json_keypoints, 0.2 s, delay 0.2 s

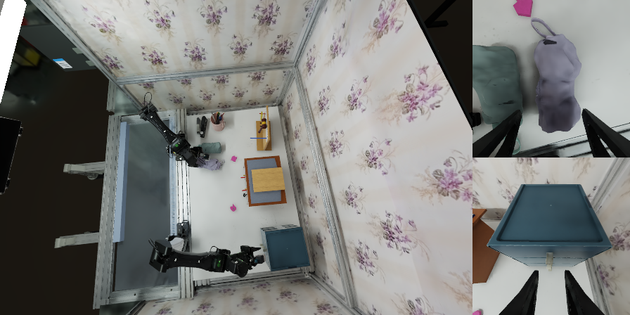R 442 -390 214, 85 2 -53, 2 -100 0, 35. L 147 183 72, 40 -9 -91, -28 -96 -3, 86. Camera 352 -168 1279, 3 27 -96, 99 -11 0
{"right": {"points": [340.0, -392.2, 277.6, 440.9, -362.6, 213.6, 442.2, -417.2, 213.7]}, "left": {"points": [99.2, 193.4, 181.6, 131.6, 132.2, 70.2, 161.9, 233.9, 73.7]}}

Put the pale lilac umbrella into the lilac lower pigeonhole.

{"right": {"points": [340.0, -392.2, 277.6, 440.9, -362.1, 213.6, 442.2, -417.7, 213.7]}, "left": {"points": [105.9, 187.8, 160.6, 140.2, 120.9, 53.0, 172.9, 222.3, 53.1]}}
